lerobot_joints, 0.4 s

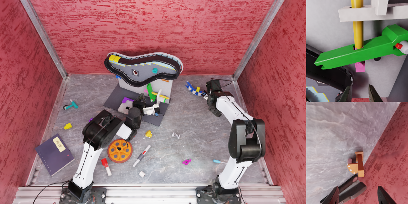R joints 3 105 77 -41 34 -43, 413 -387 124, 31 -56 -76, 51 -58 64, 53. L joints -33 130 58 72 -23 90, 492 52 110, 98 -20 -1, -1 1 -100, 25. Camera -132 21 962, 57 -3 -82, -1 -100 3
{"right_j1.pos": 2.6, "right_j2.pos": 105.0, "right_j3.pos": 77.0, "right_j4.pos": -41.0, "right_j5.pos": 34.2, "right_j6.pos": -42.9, "right_grip.pos": 58, "left_j1.pos": -33.4, "left_j2.pos": 130.2, "left_j3.pos": 57.9, "left_j4.pos": 71.5, "left_j5.pos": -23.4, "left_j6.pos": 90.2, "left_grip.pos": 27}

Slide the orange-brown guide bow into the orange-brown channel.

{"right_j1.pos": -1.4, "right_j2.pos": 108.1, "right_j3.pos": 80.1, "right_j4.pos": -44.8, "right_j5.pos": 36.4, "right_j6.pos": -45.9, "right_grip.pos": 58, "left_j1.pos": -33.4, "left_j2.pos": 130.2, "left_j3.pos": 57.9, "left_j4.pos": 71.5, "left_j5.pos": -23.4, "left_j6.pos": 90.2, "left_grip.pos": 27}
